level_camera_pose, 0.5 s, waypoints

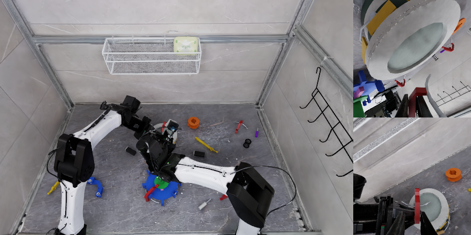R -56 659 488, 4 27 96, 87 47 -16, 22. L -88 754 542, 75 66 0, 48 -54 69, 8. Camera 885, 0 76 65, 100 0 0
R486665372504527596587547484022 L478689385575566500548446569008

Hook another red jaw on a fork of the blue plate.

R486665372504527596587547484023 L479681384578562502545441567000
